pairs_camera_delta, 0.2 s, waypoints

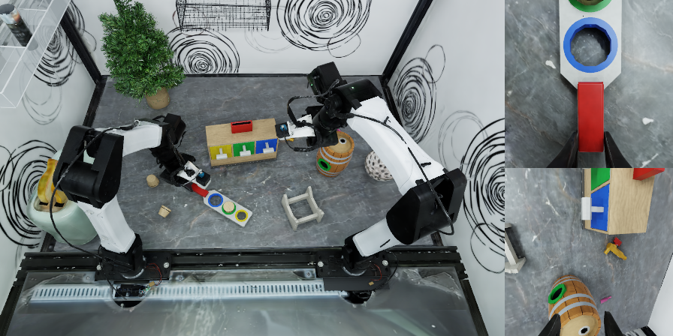R 156 -86 830, -15 20 97, -13 -97 18, 41. L -190 55 960, 27 62 74, -50 74 -45, 22. Camera 881, 1 -51 -86

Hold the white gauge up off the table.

R: position x=-1 y=+0 z=+0 rotation rx=-0.1 ry=+0.2 rz=-0.1 grip=+1 | L: position x=-2 y=+11 z=+7 rotation rx=-1.6 ry=-0.6 rz=+0.1 grip=-22
